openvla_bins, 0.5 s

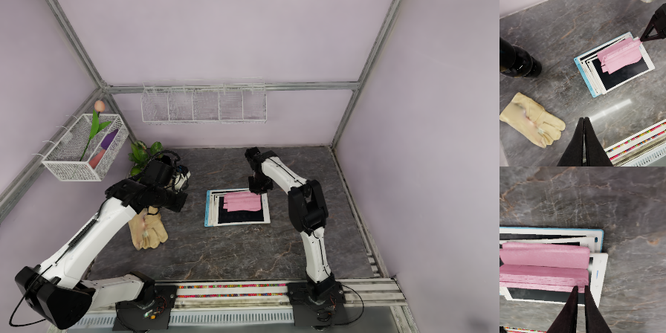R 41 119 936, -6 59 80, 99 -3 10, 10. L -247 124 750, 20 23 95, 92 30 -26, 0. Camera 874, 0 -64 -77

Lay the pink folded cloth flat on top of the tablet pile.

134 134 129 120 116 137 28 152 137 169 94 125 104 0
